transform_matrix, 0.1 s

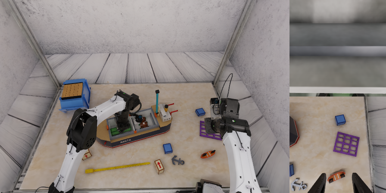R 266 -370 202, 54 -13 -83, -4 -99 13, 45. L 349 84 41, -6 22 -97, -96 -28 0, 26. Camera -136 -49 865, 66 -1 -75, -2 -100 -1
right matrix: 0.841 -0.040 0.540 0.266 0.034 -0.991 -0.127 -0.370 0.541 0.125 -0.832 0.202; gripper: 0.045
left matrix: 0.270 -0.961 -0.057 0.349 -0.937 -0.275 0.215 0.084 -0.223 -0.005 -0.975 0.041; gripper: 0.026

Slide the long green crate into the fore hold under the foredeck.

right matrix: 0.840 -0.040 0.541 0.266 0.034 -0.991 -0.127 -0.369 0.541 0.125 -0.832 0.202; gripper: 0.046
left matrix: 0.273 -0.960 -0.061 0.349 -0.938 -0.280 0.204 0.082 -0.213 0.002 -0.977 0.042; gripper: 0.023
